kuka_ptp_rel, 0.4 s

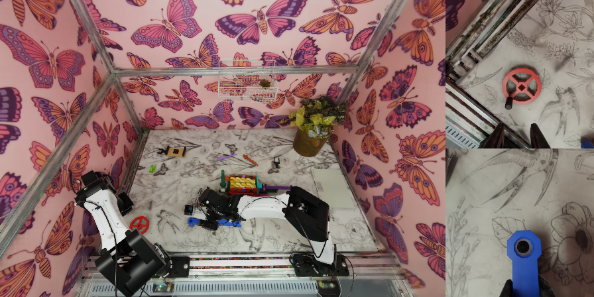R joints 67 116 74 -11 -12 -17, 161 169 47, 2 62 -79, 100 -5 -1, 20. L joints 43 70 60 -71 -1 -2, 159 454 151, 12 12 -99, 71 -71 -1, 28. Camera -120 61 885, 63 1 -78, -1 -100 -2

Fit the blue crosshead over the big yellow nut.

R: PTP_REL {A1 -0.10, A2 0.83, A3 -0.88, A4 1.71, A5 -0.06, A6 -0.09}
R: GRIP(0.0)
L: GRIP(26.9)
